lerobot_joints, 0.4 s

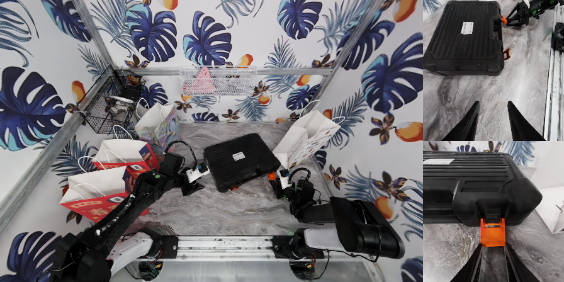R joints -7 83 4 47 -24 -14, 293 -275 25, 81 30 -50, 34 -94 0, 34. L joints -24 66 45 -35 31 36, 231 111 145, 24 -66 -71, -93 -36 2, 47. Camera -55 58 798, 63 0 -78, 0 -100 0
{"right_j1.pos": -7.3, "right_j2.pos": 83.4, "right_j3.pos": 4.3, "right_j4.pos": 46.6, "right_j5.pos": -23.7, "right_j6.pos": -14.2, "right_grip.pos": 37, "left_j1.pos": -24.0, "left_j2.pos": 66.2, "left_j3.pos": 45.0, "left_j4.pos": -34.5, "left_j5.pos": 31.2, "left_j6.pos": 35.9, "left_grip.pos": 50}

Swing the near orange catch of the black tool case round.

{"right_j1.pos": -5.0, "right_j2.pos": 75.3, "right_j3.pos": 11.0, "right_j4.pos": 28.0, "right_j5.pos": -21.1, "right_j6.pos": -14.8, "right_grip.pos": 31, "left_j1.pos": -24.0, "left_j2.pos": 66.2, "left_j3.pos": 45.0, "left_j4.pos": -34.5, "left_j5.pos": 31.2, "left_j6.pos": 35.9, "left_grip.pos": 50}
